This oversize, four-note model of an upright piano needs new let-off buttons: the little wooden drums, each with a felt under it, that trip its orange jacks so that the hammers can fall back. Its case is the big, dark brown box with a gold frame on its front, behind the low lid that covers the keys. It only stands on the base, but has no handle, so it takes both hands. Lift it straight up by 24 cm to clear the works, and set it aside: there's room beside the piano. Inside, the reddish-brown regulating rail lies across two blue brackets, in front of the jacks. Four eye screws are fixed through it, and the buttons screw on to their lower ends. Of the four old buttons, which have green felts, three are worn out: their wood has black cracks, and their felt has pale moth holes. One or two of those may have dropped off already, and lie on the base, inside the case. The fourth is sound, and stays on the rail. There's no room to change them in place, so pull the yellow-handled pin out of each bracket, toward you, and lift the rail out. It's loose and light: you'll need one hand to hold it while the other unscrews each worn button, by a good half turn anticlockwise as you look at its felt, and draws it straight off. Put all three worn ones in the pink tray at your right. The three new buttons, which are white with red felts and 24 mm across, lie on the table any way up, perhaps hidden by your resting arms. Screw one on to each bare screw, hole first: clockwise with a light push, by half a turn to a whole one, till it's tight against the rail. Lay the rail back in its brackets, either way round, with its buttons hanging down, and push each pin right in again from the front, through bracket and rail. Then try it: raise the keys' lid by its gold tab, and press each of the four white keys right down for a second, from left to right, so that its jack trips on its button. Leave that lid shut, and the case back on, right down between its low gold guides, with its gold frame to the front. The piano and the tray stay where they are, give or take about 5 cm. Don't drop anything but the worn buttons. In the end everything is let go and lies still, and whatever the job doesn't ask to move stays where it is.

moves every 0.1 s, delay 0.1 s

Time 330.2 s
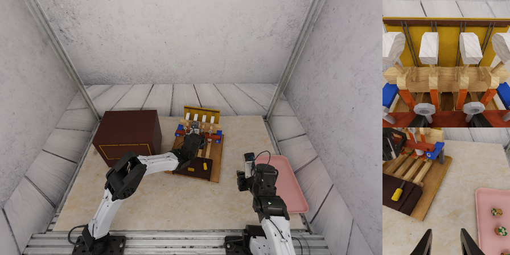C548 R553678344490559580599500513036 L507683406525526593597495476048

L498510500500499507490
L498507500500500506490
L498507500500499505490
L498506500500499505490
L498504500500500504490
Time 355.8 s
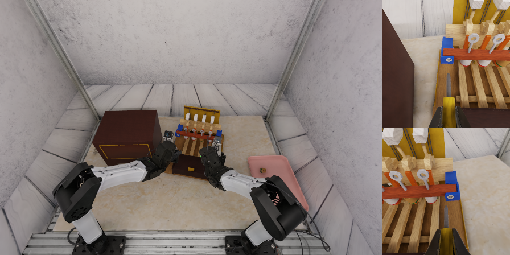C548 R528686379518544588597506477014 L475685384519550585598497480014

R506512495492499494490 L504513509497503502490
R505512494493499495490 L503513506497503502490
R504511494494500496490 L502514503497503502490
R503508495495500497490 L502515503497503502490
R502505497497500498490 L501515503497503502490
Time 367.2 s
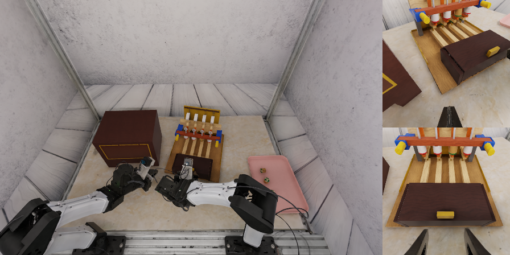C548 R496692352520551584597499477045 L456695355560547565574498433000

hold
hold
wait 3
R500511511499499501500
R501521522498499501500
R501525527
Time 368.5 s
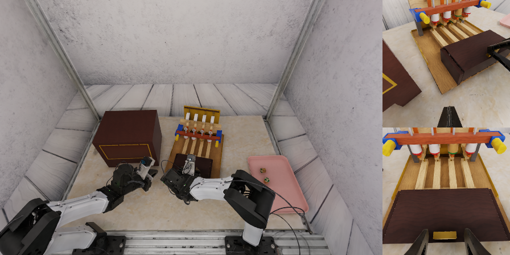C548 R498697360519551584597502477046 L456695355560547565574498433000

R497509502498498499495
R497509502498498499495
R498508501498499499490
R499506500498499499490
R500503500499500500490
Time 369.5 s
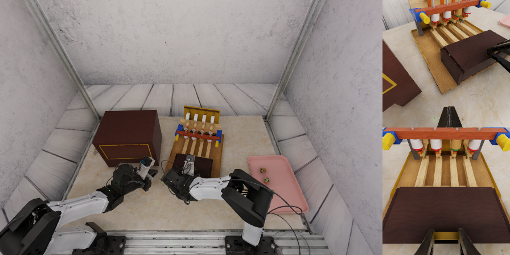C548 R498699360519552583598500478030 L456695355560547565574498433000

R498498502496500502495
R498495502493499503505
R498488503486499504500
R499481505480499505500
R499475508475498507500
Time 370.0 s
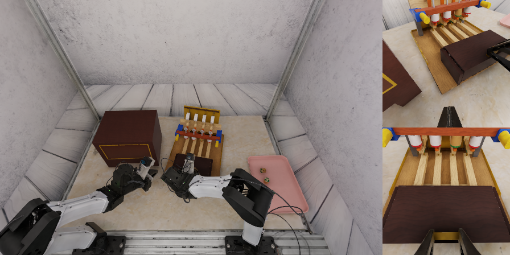C548 R498699360519562577597498478030 L456695355560547565574498433000

R500469511475498508500
R501467514475498508500
R501467517476498508500
R502469520477499507500
R503471523478499507500
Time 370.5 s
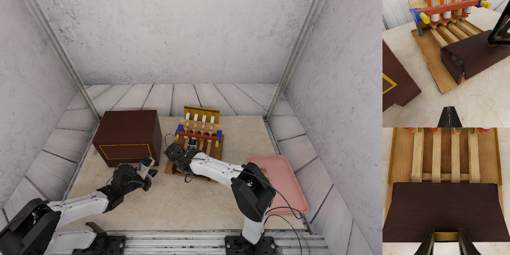C548 R499692364511588546598499479030 L456695355560547565574498433000

R503474524482499506500
R503477523487499505500
R502481522492500504500
R502482521496500503500
R502484522498500503500
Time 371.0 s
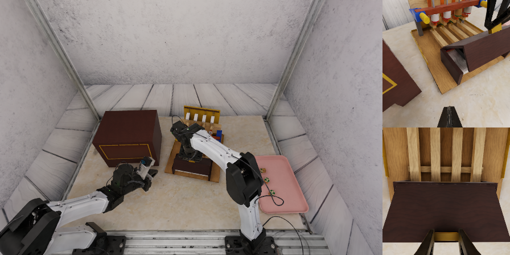C548 R499687367505598519598499479030 L456695355560547565574498433000

R502485522499500503500
R502485523499500502500
R502486523500500502500
R502487521503500502500
R501489519506500501500
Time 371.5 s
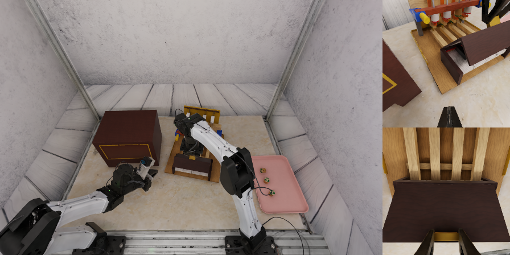C548 R500686370502600506598500479030 L456695355560547565574498433000

R501489519508500501500
R501489518509500501500
R501489518509500500500
R501490518509500500500
R501490518509500500500
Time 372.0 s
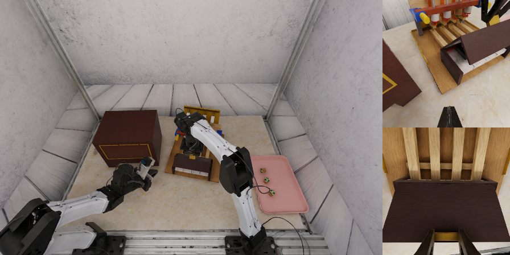C548 R500686370501600505598500479030 L456695355560547565574498433000

R501490517509500500500
R500492515508500500500
R500493512507500500500
R499495509506500500500
R499496507504499500500
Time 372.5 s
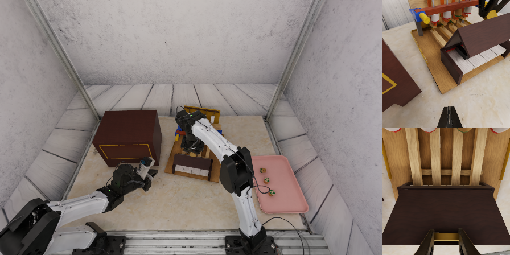C548 R501684373501600509598501478030 L456695355560547565574498433000

R498497506504499500500
R498497505503499500500
R498498502
R498499501
R498499500
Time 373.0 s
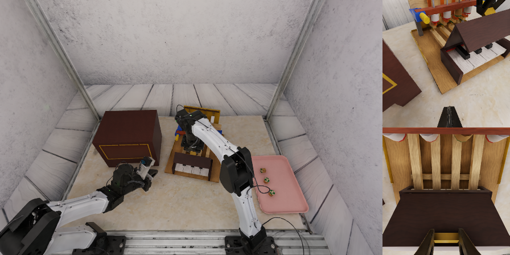C548 R501684374503599512598500478030 L456695355560547565574498433000

R497499499
R498499499
R498500499
R498500499
R498500499
R498500498
R498500499
R498500498
R499500498499500501516
R499500498499500501516
R500501494497501501511
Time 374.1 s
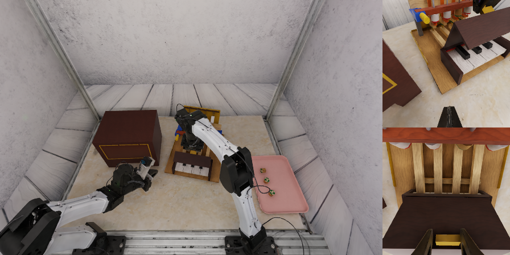C548 R499682380499598521598505481045 L456695355560547565574498433000

R508504481491503498500
R513507473487503495500
R514507472487503495500
R514499470491503494500
R514491471496503493500
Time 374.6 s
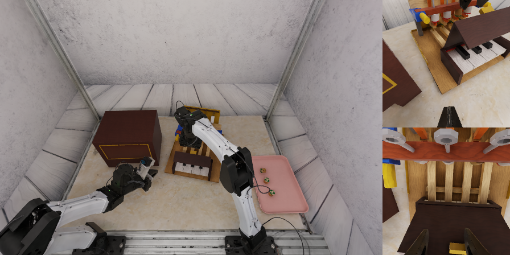C548 R498682380497597522598507480045 L456695355560547565574498433000

R513484472501502493500
R511481474505501492500
R511491480502501491500
R511501486499502491500
R512510490496502491500
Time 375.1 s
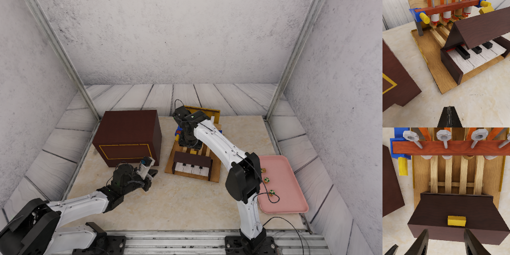C548 R498672375497595531598509480045 L456695355560547565574498433000

R512512490495501492500
R511512489495501492500
R511513489494501492500
R510512489494501493500
R508510490495500494500
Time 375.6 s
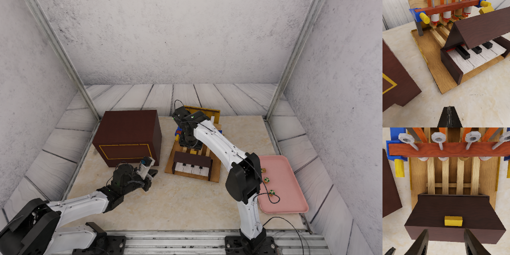C548 R499673375501595530597506478045 L456695355560547565574498433000

R505509493496500496500
R502507496497500497500
R500504499
R499503501
R498501502
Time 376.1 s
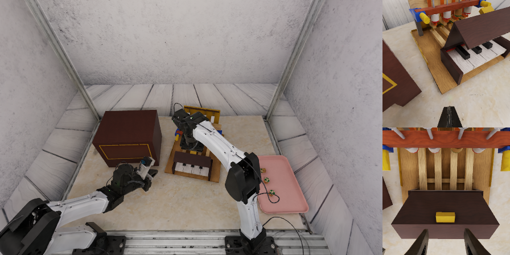C548 R501676372505596526598500478045 L456695355560547565574498433000

R498499502
R498498502
R499497502
R498497502
R498497502
R499498502
hold
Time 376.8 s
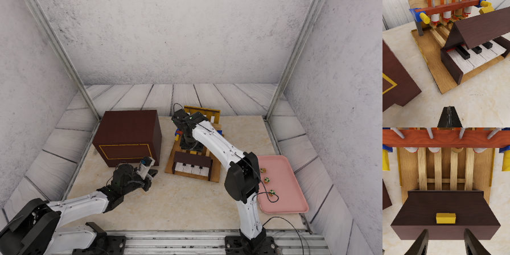C548 R501675373505596526598501478045 L456695355560547565574498433000

hold
hold
R514498498502499500500 L512503502502495500507
R529495495503498500500 L523506504504489499500
R536493492504497500500 L527508505504487498500
R542482494507497501500 L526507511505482497500
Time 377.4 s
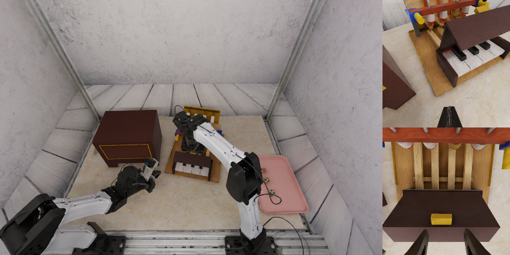C548 R506678370507597525598499479045 L463699353559548565575499434000

R542478496509496502500 L524500517508478495500
R538483495508495501500 L523494519510478494500
R540487494507495500500 L526492520511478493500
R540488494507494500500 L525492522511477492500
R537489494506494500500 L524494520509479493500
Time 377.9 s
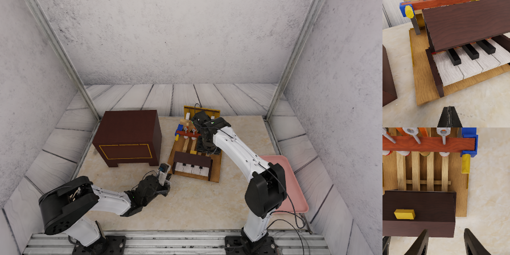C548 R522673367506594533598501481045 L475703355545542579586502449000

R538488494507494500500 L516497524507483494500
R537488493507493500500 L509498528505486495500
R534491492505493501500 L506501527504490497500
R521492495504494501500 L504507527502493498500
R507495497503494502500 L502511526502495499500
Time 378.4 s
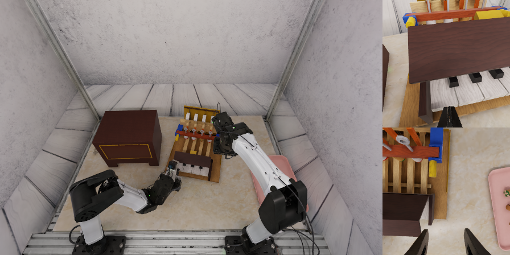C548 R537669365507592539598500483045 L482703362537535586592500461000

R499499498501495502500 L501510520501497500500
R497500497501496502500 L501513512
R498499497501497502500 L502513506
R498499497501498502500 L503515504
R499498497 L502513503
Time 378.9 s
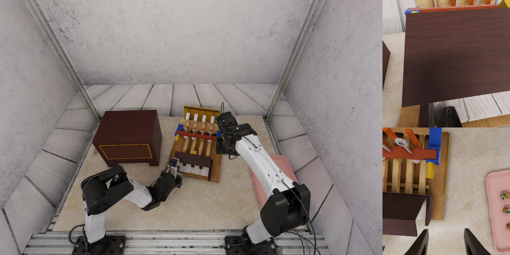C548 R537669365505592539599500486045 L481707367534535587593500464000

R499497498 L502510503
R500498499 L501512503
L500517502
L500519501
L500520501
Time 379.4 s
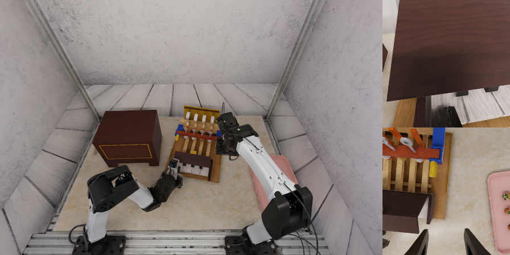C548 R537668364503591540599502487045 L482709367535532588593498464000

L499518501498500503500
L499515501498500503500
L499513501498500503500
L499513501498500503500
L499513501498500503500
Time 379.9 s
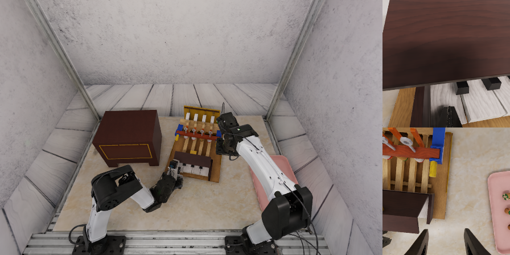C548 R537668364503591540599502487045 L482710367535531588593497464000

L498513500498500504500
L497513499497500504500
L496513498497500505500
L496513498497500505500
L496513498497500505500
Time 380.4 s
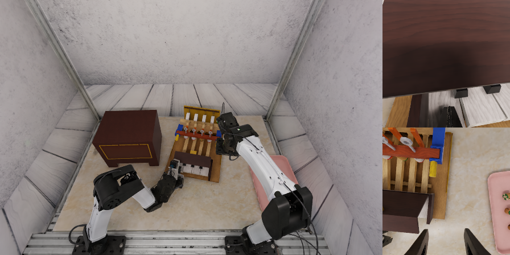C548 R537668364503591540599502487045 L483710368535530589593497464000

L496513497497500504500
L496511497497500504500
L496511497497500504500
L496511497497500504500
L496511497497500504500
L496510497497500504500
L496510497497500504500
L496510497497500504500
L496510497497500504500
L496510497497500504500
L496510497497500504500
L496487498497500504500
L496464499497500504500
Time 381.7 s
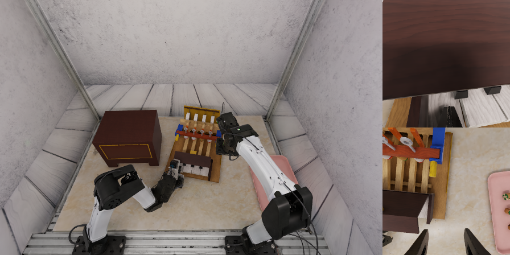C548 R537668364503591540599502487045 L483710368535530589593497464000

L496466498497500503500
L498469500
L518475499503500496500
L534476498505500494500
L545471498507500491500
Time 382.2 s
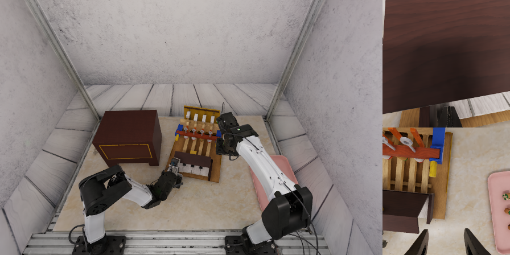C548 R537668364503591540599502487045 L482709367530542585593506464000

L539471498507499490500
L523472500506498490500
L520470501506500487500
L520476500506502487500
L520483500506502486500
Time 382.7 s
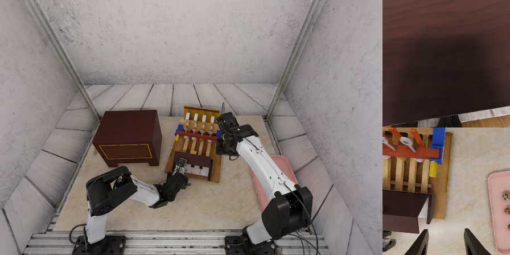C548 R537668364503591540599502487045 L486710366527542587594510466000

L520488500506502486500
L521491499506503487500
L521494497505504488500
L521495496503506489500
L521498494501507491500
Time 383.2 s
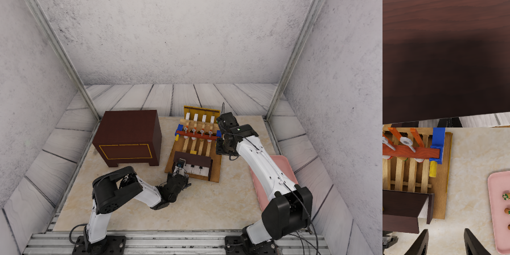C548 R537668364503591540599502487045 L486710368524535591596507472000

L521501493500508492500
L521504492499509492500
L521507492499509493500
L522509491498510494500
L522509490497511494500
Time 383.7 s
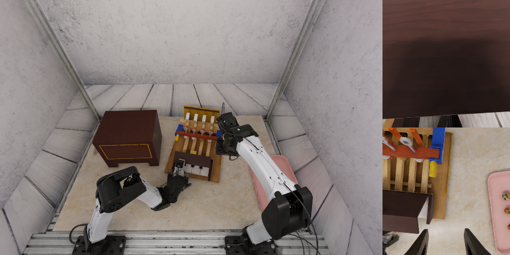C548 R537668364503591540599502487045 L486710369522531592597505475000

L522508490496512495500
L523508489496512496500
L523508489495512496500
L522508489495512496500
L522508489495512496500
L522508489495512496500
L522508489495512496500
L522509489495512496500
L523508489495512496500
L522508489495512496500
L522508489495512496500
L522508489495512496500
L523508489495512496500
L522508489495512496500
L523508489495512496500
L522508489495512496500
L522508489495512496500
L523508489495512496500
L500500500500500500500
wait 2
L503501498
L500490495501505498500
L498480492503508495500
L496470488505511493500
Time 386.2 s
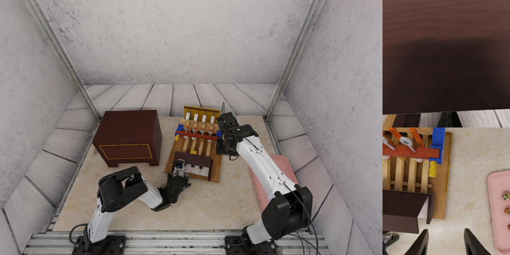C548 R537668364503592540599502487045 L485710368524530592596504473000

L495460488506512491500
L501461493507509491500
L507461499508506489500
L511460503509503488500
L511459504509502487500
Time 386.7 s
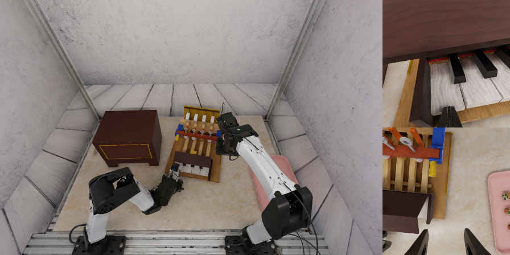C548 R537668364503592540599502487045 L481711364532535588593508464000

L517459504509501487500
L523458503509501486500
L527459503509500487500
L528459504509500486500
L527460505509499486500
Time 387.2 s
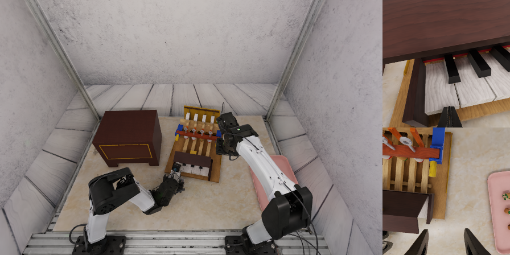C548 R537668364503592540599502487045 L485709363534534588592508462000

L522464505508498487500
L519468504508498488500
L519469504507498488500
L518472503507498488500
L515475502506498489500
